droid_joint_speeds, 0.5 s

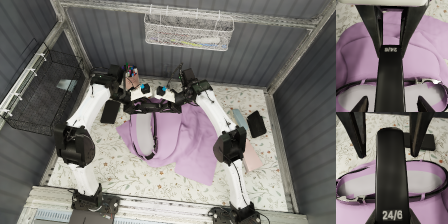R joints 29 136 137 -66 -47 -57, 407 63 203, -12 78 -62, 99 13 -2, 30. L joints -7 108 103 -69 44 66, 391 141 225, 11 -71 -70, -98 -18 3, 53. Camera -97 4 971, 53 3 -85, 10 -100 3

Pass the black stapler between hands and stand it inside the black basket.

[0.00, 0.00, 0.00, 0.00, 0.00, 0.00, 0.80, 0.00, 0.01, 0.01, 0.00, 0.00, 0.00, 0.76]
